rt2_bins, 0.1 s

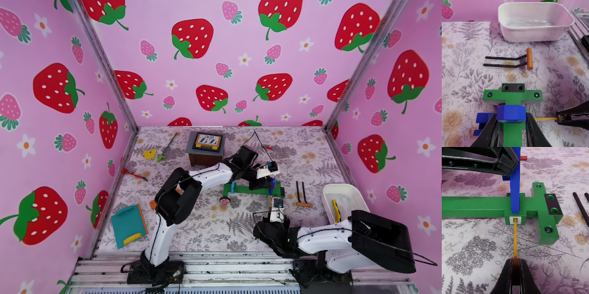R 215 -150 46, 88 -7 -47, -8 -100 0, 9. L 309 -146 112, -9 -83 -55, -100 9 1, 28. Camera -122 61 885, 64 0 -77, -1 -100 -1

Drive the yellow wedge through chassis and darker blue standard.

0 128 128 128 128 128 128 255 128 128 128 128 128 129 255
